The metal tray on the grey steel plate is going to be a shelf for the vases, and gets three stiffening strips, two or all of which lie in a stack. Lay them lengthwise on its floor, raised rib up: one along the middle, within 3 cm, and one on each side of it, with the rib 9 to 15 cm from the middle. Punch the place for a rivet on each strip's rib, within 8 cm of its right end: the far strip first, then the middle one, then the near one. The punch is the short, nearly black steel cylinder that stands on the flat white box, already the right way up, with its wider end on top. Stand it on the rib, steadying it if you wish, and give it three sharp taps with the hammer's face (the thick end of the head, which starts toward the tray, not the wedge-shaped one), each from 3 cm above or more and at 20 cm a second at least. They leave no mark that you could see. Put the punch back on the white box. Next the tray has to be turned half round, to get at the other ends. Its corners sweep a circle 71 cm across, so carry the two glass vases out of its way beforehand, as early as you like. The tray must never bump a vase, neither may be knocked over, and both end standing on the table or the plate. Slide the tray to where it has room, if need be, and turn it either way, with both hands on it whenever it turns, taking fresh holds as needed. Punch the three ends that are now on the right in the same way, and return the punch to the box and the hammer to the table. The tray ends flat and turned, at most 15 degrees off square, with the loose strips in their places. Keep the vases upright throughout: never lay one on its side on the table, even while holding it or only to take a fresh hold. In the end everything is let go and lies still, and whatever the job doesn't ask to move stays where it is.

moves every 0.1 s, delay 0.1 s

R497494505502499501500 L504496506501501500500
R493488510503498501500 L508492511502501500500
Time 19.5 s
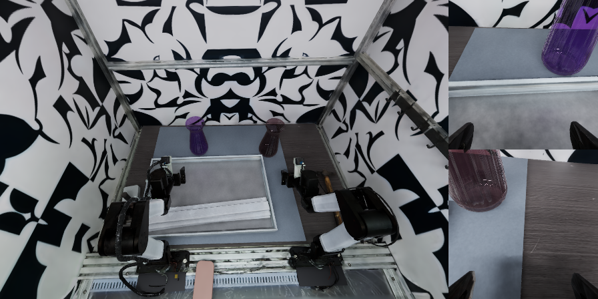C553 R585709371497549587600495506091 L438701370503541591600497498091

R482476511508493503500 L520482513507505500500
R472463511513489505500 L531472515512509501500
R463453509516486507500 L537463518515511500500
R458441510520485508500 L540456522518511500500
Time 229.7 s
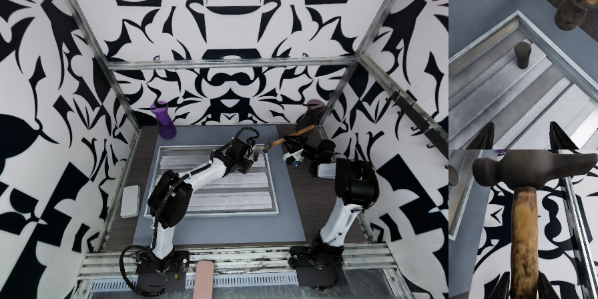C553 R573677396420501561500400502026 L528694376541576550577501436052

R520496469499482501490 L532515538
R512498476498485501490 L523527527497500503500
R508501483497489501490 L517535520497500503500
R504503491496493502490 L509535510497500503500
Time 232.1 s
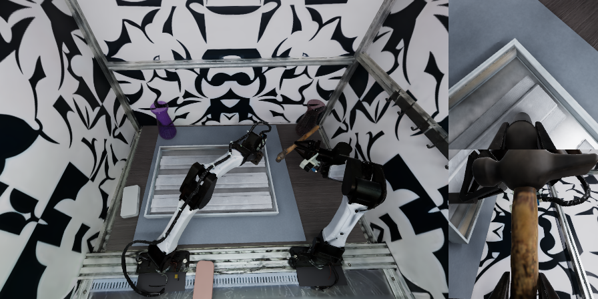C553 R581675386410500544501400502026 L542706393540577549577501436023

L500500500500500500487
L500500500500500500487
L500492500
L500484500
L500475489500502500490
L500467479501505500490
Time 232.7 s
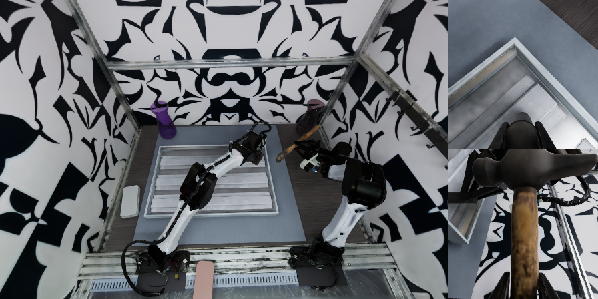C553 R581675386410500544501400502026 L542706393540578549577501436024

L499468460501506499490
L502468443502508498490
L507472436505509496490
L513474441508509493490
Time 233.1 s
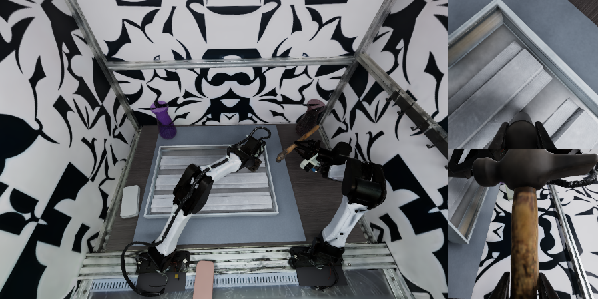C553 R581675386410500544501400502026 L538707377537584541573501432024

L515479465510507491490
L514485484510505491490
L513491501509502491490
L511494507507501493490
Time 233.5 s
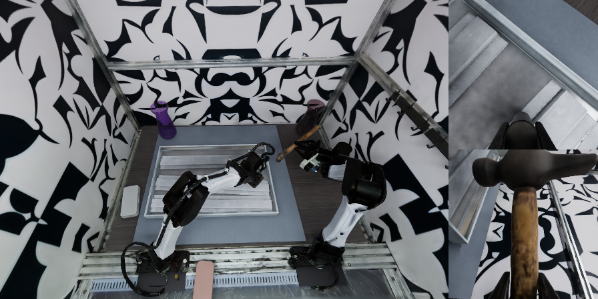C553 R581675386410500544501400502026 L539708361542582539567501426024

L508494507505500495490
L506493506504500496490
L506493506504500496490
L505494505503500497490
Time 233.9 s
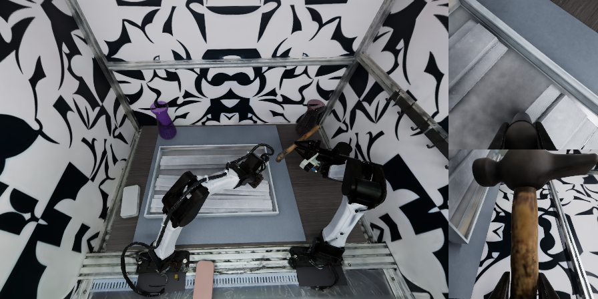C553 R581675386410500544501400502026 L540708362544580541567501426024

L505493505503500497490
L505493505503500497490
L505494505503500497490
L504494504503500498490
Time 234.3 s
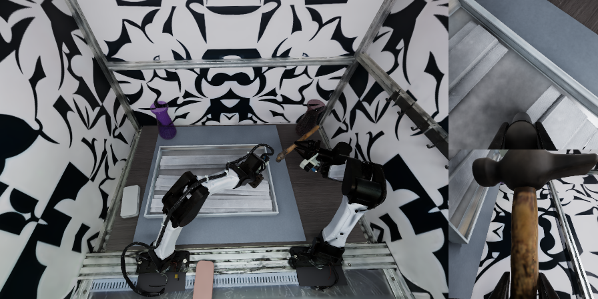C553 R581675386410500544501400502026 L540708362544579542567501426024

L504494504502500498490
L503494504
L503495503
L503496502
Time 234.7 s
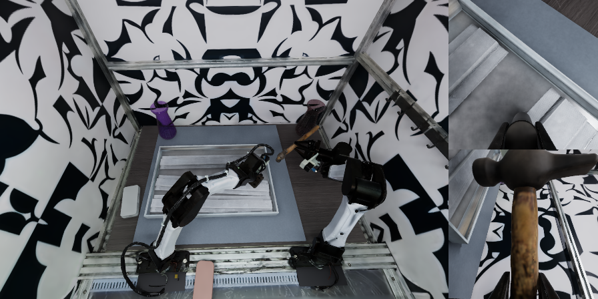C553 R581675386410500544501400502026 L541708363545578543567501426024

L502496502
L502496502
L501496502
L501497502
L502497502
L502497501
L501497501
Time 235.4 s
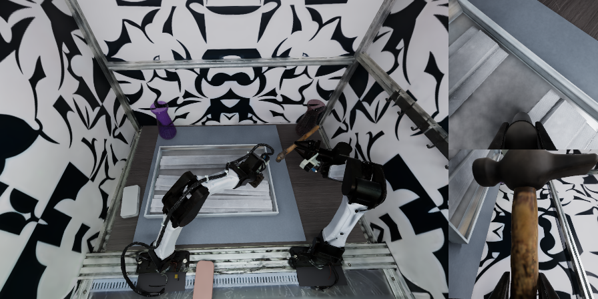C553 R581675386410500544501400502026 L541707363546578543567501426024

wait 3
L500491499
L500482500
L497468504500498500490
L493457507500496501490
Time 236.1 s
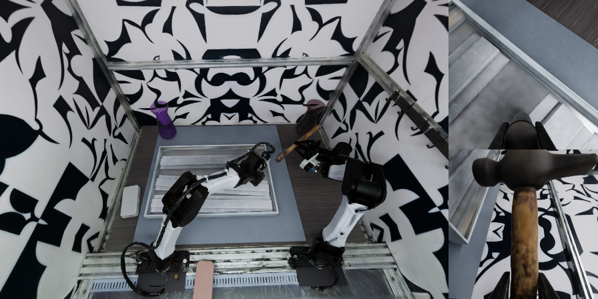C553 R581675386410500543501400502026 L542704364546577544567501426024

L480463524500493501490
L467471541499490501490
L454487557499487501490
L449503565498487502490
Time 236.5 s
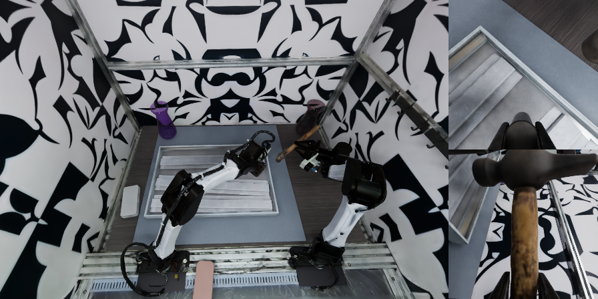C553 R581675386410500543501400502026 L541694370546576546570501429024

L459525553496489504490
L471542537494492505490
L484547514494496505490
L496540500496499503490
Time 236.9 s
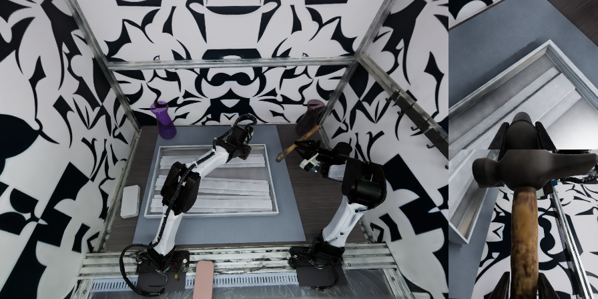C553 R581675386410500543501400502026 L525696393537575555582502443024

L500529497
L500526498
L500522498
L500520497
